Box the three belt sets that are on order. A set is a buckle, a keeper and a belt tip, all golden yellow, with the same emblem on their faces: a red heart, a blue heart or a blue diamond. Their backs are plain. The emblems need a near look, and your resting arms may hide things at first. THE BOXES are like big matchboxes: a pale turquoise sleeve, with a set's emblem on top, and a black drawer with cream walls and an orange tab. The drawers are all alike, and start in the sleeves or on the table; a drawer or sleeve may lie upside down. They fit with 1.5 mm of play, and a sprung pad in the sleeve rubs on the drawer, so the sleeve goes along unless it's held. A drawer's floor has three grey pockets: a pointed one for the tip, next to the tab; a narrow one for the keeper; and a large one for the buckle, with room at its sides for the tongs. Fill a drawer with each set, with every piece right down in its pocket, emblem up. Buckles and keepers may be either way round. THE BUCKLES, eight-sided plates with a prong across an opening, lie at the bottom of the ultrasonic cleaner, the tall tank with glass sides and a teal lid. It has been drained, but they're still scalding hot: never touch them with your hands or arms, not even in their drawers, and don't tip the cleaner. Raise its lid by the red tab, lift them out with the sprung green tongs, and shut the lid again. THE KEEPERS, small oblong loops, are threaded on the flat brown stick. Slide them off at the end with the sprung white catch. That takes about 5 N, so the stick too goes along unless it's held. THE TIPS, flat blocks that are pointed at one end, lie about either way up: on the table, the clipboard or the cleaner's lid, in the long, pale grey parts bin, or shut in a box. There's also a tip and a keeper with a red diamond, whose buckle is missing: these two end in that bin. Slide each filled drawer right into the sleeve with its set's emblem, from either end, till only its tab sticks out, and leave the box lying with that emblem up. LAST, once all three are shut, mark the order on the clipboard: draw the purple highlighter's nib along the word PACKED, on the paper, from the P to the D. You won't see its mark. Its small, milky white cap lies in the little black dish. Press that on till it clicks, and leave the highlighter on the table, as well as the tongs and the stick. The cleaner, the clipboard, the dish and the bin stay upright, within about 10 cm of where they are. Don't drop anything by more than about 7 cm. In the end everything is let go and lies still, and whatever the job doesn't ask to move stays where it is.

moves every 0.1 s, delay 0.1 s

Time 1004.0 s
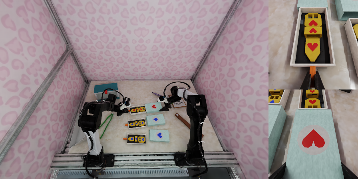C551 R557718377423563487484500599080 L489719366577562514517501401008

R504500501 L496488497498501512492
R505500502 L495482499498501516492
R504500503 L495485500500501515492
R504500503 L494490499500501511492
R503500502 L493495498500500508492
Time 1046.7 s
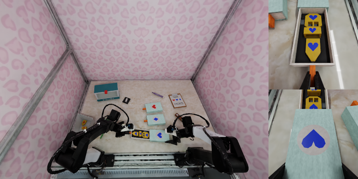C551 R561718314422562504505500600080 L494714318569572495494500400008

L506505501500500493492
L506509502500500491492
L506512501499500489492
L505509500499500491492
L503508499499500491492
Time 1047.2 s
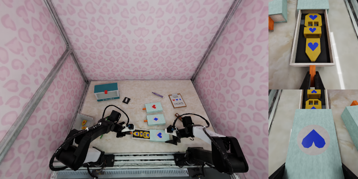C551 R561718314422562504505500600080 L496716318572569495493500400008

L503509499499500491492
L504511499499500490492
L504511499499500490492
L503507499500500492492
L501505499500500494492
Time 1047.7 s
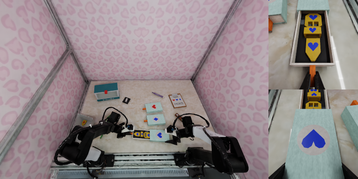C551 R561718314422563504505500600080 L497718318577564495493500400008

L500503499499499495492
L500503498499499496492
L500503498499499496492
L500503498499500496492
L500502499499500497492
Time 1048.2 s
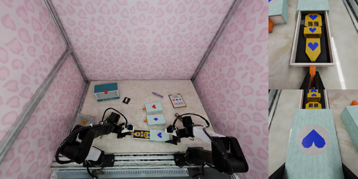C551 R561718314422563504505500600080 L497719318578562496494501400008

hold
hold
hold
hold
hold
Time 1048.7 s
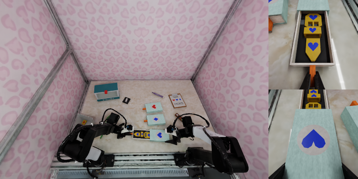C551 R561718314422562504505500600080 L497720318579561495494500400008

L513499498
L525499496500501499492
L535498497
L538499499
R500500503 L538499501
R500500504 L539499502
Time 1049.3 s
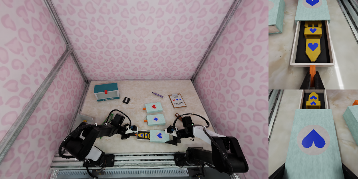C551 R561718313422562503505502600080 L506720316580559493492499400008

R500500504 L540498503
R501500505 L538498503502498502492
R501500504 L529498504503498501492
R501500504 L525498504503498501492
R500500503 L523498504504498501492
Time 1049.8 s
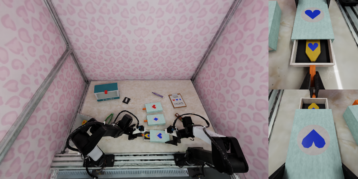C551 R561718313422562503505502600080 L518720316581559492493497400008

R500500503 L524498504504499502492
R500500503 L522498504504499502492
R500501503 L519498504504499502492
R500501502 L518498503505499502492
R500501502 L518498503505499502492
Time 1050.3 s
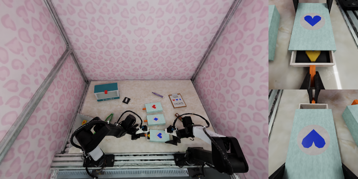C551 R561718313422562503506502600080 L523720316581559492493497400008

R501501502 L515498503505499502492
L515498503504499501492
L515498503504499501492
L515498503504499501492
L513498503505499502492
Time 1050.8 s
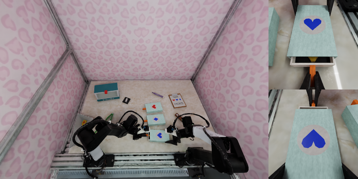C551 R561718313422562503506502600080 L526720316581559492493497400008

L511498503505499502492
L510498503505499502492
L509498503504499502492
L509498503504499502492
L508498502504499501492
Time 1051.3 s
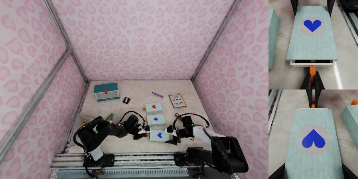C551 R561718313422562504506502600080 L527720316580559493493498400008

L505499502
L502499502
L501499502
L501499502
L501499502
